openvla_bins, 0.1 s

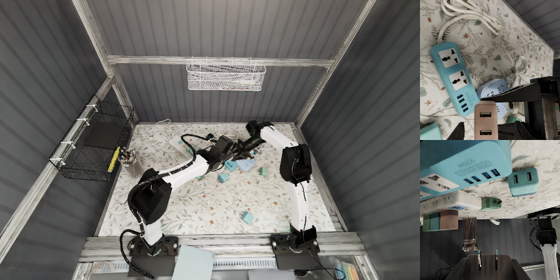R 119 88 917, -77 56 30, 28 72 -64, 39. L 80 64 867, 32 -9 94, 78 -55 -32, 47. Camera 887, 1 -63 -78

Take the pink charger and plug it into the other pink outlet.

128 128 128 128 128 128 0 129 128 129 128 128 128 128
